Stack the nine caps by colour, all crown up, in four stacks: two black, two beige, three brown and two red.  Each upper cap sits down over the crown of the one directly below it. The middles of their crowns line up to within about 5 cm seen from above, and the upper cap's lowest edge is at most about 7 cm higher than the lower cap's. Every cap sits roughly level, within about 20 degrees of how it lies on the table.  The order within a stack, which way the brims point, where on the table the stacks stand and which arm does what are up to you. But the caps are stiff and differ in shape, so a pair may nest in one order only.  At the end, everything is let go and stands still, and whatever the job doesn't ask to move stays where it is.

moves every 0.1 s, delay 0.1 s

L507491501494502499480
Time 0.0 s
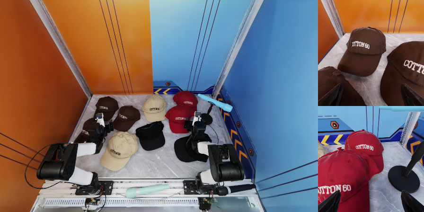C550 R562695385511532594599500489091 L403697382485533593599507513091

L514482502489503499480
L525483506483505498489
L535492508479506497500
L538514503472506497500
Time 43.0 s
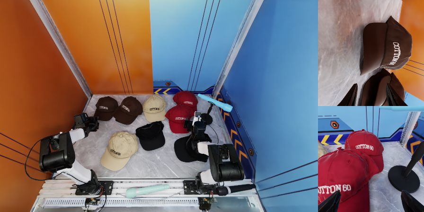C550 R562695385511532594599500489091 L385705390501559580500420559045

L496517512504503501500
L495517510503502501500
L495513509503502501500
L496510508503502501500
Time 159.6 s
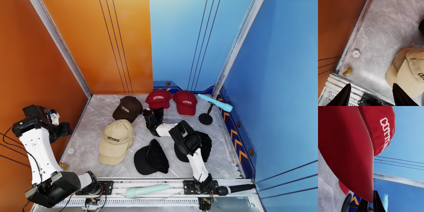C550 R507689405540515590497402518005 L374660335483591536590500543066

hold
hold
R501513503
R502526506
R503531507
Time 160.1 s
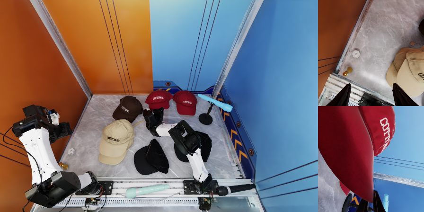C550 R507692405540516590497402519005 L374660335483591536590500543066

R504527507
R505517505
R506511506503500502496
R508505505503501501540
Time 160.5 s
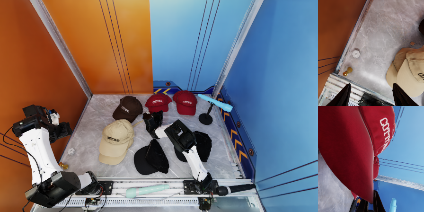C550 R505701406539517591497402519005 L374660335483591536590500543066

R508503503502501500540
R508501502501501499528
R508503501
R508504500498501498500
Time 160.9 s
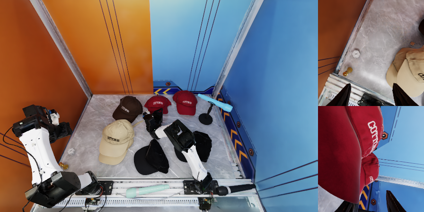C550 R505700407538515591499401516045 L374660335483591536590500543066

R508505500498501497500
R508505500498501497500
R509506501493501499521
R510507503488501501521
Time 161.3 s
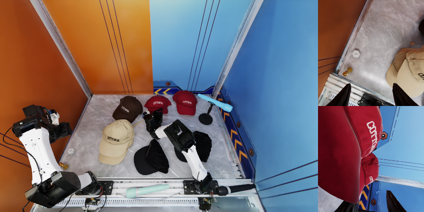C550 R505701407538515591500401516050 L374660335483591536590500543066

R510512503482500504512
R511514501479501507500
R512517496476501509500
R512520493475501510500
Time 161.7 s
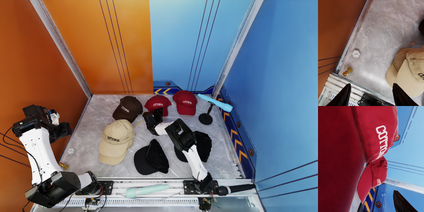C550 R506706409537530588504405531066 L374660335483591536590500543066

R511521488474500510500
R511522485474500509500
R510519485476500508500
R509515485479501507500
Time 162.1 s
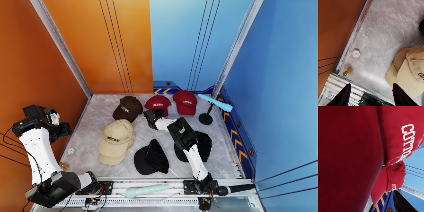C550 R507713408533552579513415551066 L374660335483591536590500543066

R508511485483501505500
R508510485486501503500
R505507481490500501500
R503503479493500500500
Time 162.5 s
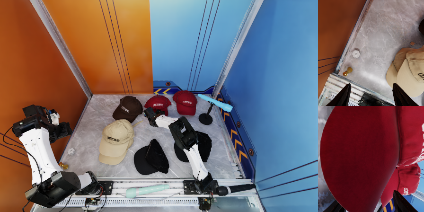C550 R506716405530565570519424563066 L374660335483591536590500543066

R502494479495500499500
R502488479496500499500
R502475479496500499500
R503463481497500499500
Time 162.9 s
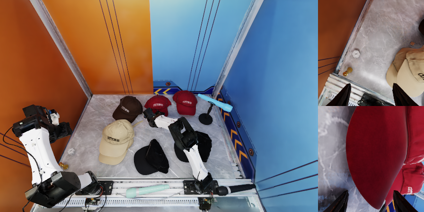C550 R505715401530567568520426564066 L374660335483591536590500543066

R506468485
R505475490
R506485492
R506491493498500498500
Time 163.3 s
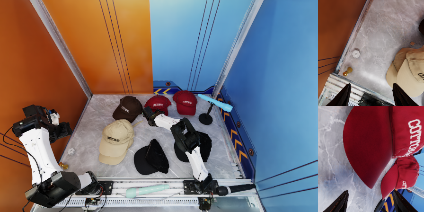C550 R505710399530568567520426565066 L374660335483591536590500543066

R506491494
R505490495
R504490495
R504490495
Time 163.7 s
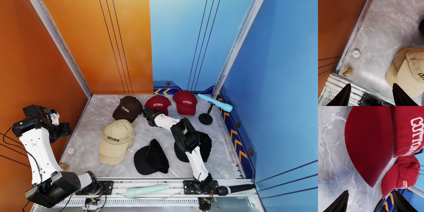C550 R505710399530568567520427565066 L374660335483591536590500543066

R504490495
R504490495
R504489496
R504490496
R503489497
R503489497
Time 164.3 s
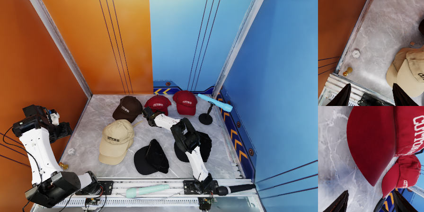C550 R506710398531568566520427566066 L374660335483591536590500543066

R503489497
R503489497
R503489497
R503489497
R503490497
R503490497
R503492498
R503495498
R503496497
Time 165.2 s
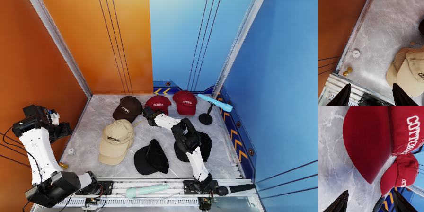C550 R506708398530568567520427565066 L374660335483591536590500543066

R503496497
R503496498
R513487499501498499479
R523478500503497499479
R536482502504495499488
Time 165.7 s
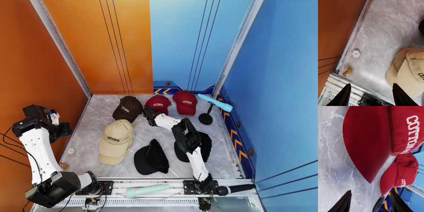C550 R506707398530568567520427565052 L374660335483591536590500543066

R544490507505495499500
R544502510504495499500
R541509511504494498500
R537509512505493499500
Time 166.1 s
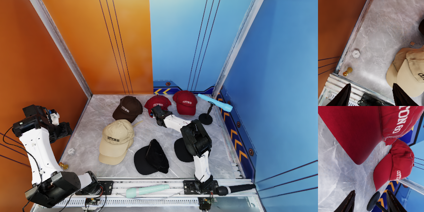C550 R522705398529565570518424563046 L374660335483591536590500543066

R535504511506493500500
R537499512507493501500
R538496512508492501500
R536495511508492501500
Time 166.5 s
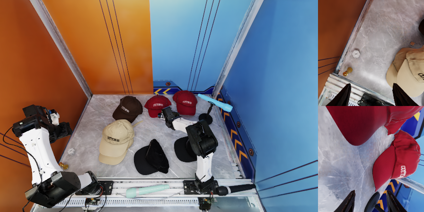C550 R535708400527563573516422561046 L374660335483591536590500543066

R536497511508492500500
R534498511507491500500
R532499510507491500500
R522497508506492500500
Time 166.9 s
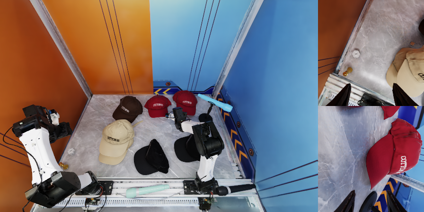C550 R548709403524560577515420558046 L374660335483591536590500543066

R513500510505493499500
R508503511505494499500
R507508510504495499500
R510515508502496499500
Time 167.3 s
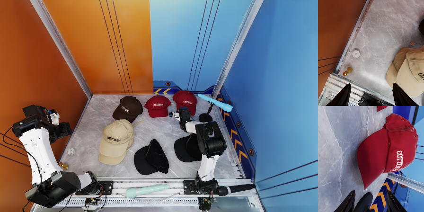C550 R552707406520555581513416553046 L374660335483591536590500543066

R511521505499497499500
R509521503498497499500
R507519502499497499500
R507518503499497499500
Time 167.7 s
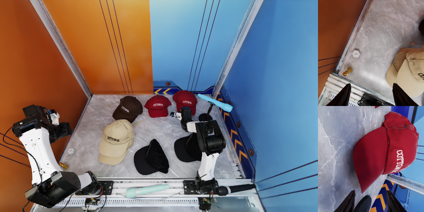C550 R554709408519554582513416553046 L374660335483591536590500543066

R508518503
R507518502
R506515501
R504512500
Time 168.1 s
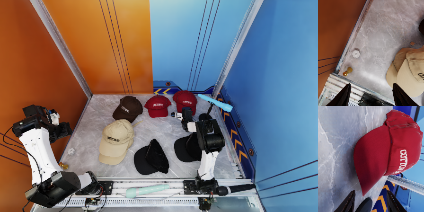C550 R555711409519554582513416553046 L374660335483591536590500543066

R503511500
R504511499
R504511499
R504511499
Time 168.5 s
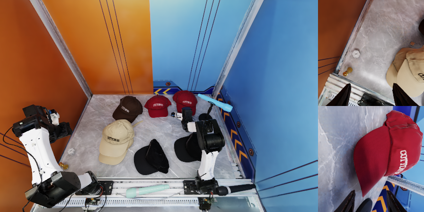C550 R555711410518554582512416552046 L374660335483591536590500543066

R504512499
R504512499
R504512499
R504512499
R504512499
R504511498
R502507498
R501504497
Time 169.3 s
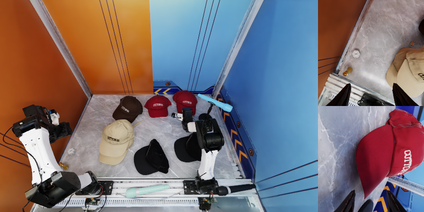C550 R556713410518554582512416553046 L374660335483591536590500543066

R500504497
R500504497
R500504497
R500504497
R500504497
R500504497
R500504497
R500504497
R500504497
R500504497
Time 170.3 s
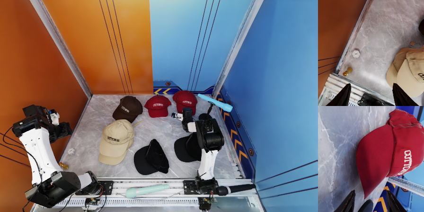C550 R556713410518554582511416553046 L374660335483591536590500543066

R500502498
hold
hold
hold
